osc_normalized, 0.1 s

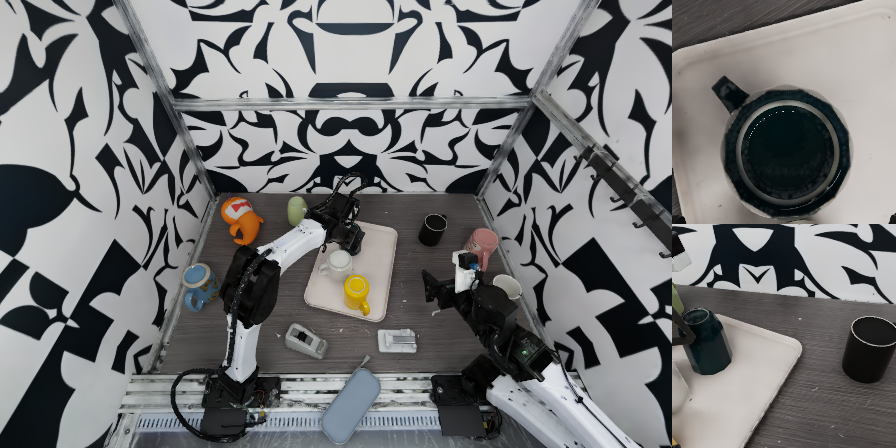R 234 -217 243, 93 22 -29, 23 -97 0, 94. L 436 19 124, 48 -29 -83, -52 -86 0, 94. Camera -126 63 885, 63 -1 -78, -1 -100 1

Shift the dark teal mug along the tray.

[0.000, 0.000, 0.000, 0.000, 0.000, 0.000, -1.00, 0.013, -0.009, -0.030, 0.003, 0.003, 0.003, -1.00]
